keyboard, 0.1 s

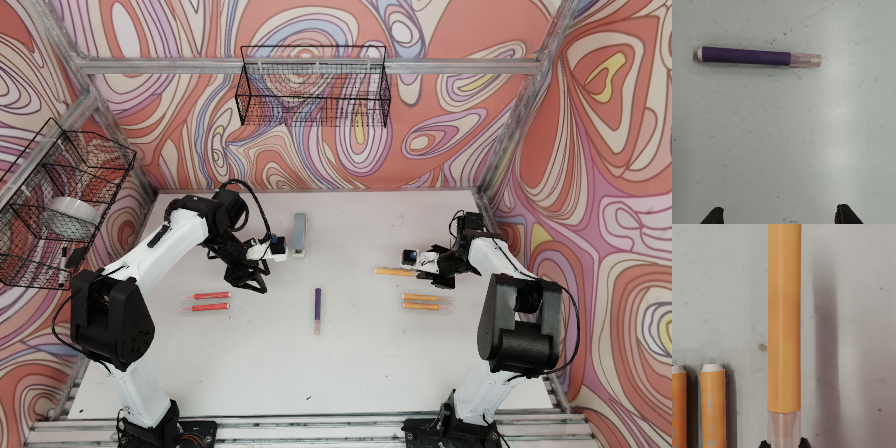R 224 799 484, -45 85 26, 11 -24 96, 14. L -172 724 423, 50 85 -15, 1 -18 -98, 49. Camera 878, 0 77 63, 100 0 0

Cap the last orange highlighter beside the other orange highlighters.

R> d21 f5 w11 k1 x14
